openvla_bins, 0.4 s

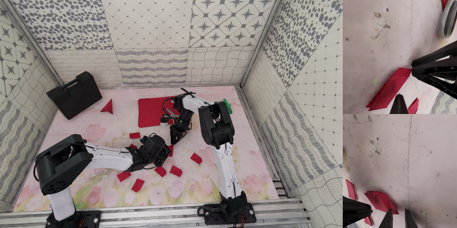R 14 142 876, -36 87 34, 51 -12 85, 16. L -12 179 835, 51 2 86, 49 -83 -27, 0. Camera 794, 0 -62 -79

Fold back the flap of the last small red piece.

126 133 125 128 128 128 43 128 131 131 128 128 128 0
